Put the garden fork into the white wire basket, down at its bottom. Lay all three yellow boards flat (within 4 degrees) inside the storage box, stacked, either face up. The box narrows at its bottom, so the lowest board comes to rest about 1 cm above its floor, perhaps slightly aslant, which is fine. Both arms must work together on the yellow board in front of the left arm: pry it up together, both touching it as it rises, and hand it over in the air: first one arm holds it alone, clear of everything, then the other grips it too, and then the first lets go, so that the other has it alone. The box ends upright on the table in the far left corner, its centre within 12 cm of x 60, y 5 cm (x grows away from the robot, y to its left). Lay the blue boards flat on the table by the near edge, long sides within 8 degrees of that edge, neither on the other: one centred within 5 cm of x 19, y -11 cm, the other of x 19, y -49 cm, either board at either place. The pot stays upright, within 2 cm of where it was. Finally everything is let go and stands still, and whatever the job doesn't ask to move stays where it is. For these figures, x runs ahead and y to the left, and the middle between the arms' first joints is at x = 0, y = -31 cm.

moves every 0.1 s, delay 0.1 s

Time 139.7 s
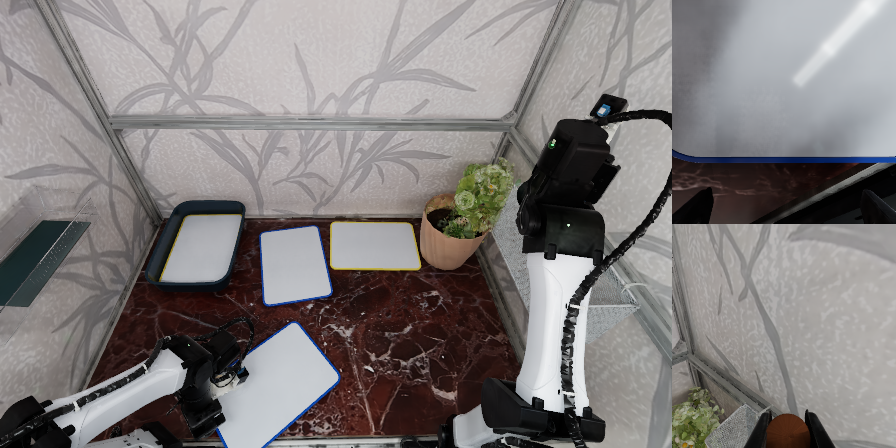C546 R609578371578503563563493423021 L425715304485598487564500423084

R503477497512500498490
R502477497512501498490
R502477497512501498490
R503479498511501498490
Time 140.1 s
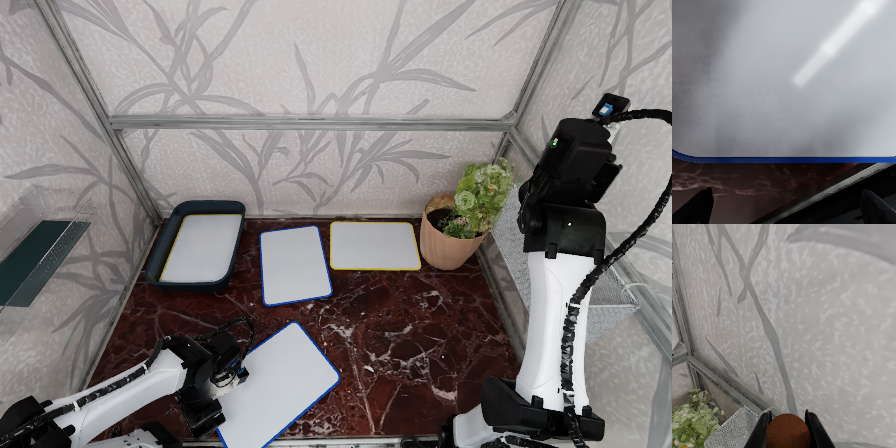C546 R609577371578502563563495423021 L425715304485598487564500423084

R503481498510501498490
R502484498509501498490
R501487498507500498490
R500491499505500499490
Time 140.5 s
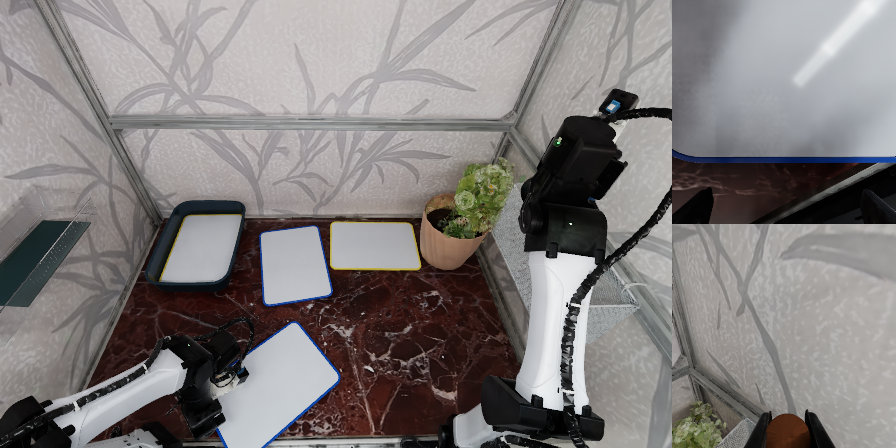C546 R610573371578496562563499422021 L425715304485598487564500423084

R500496499
hold
hold
R500502500
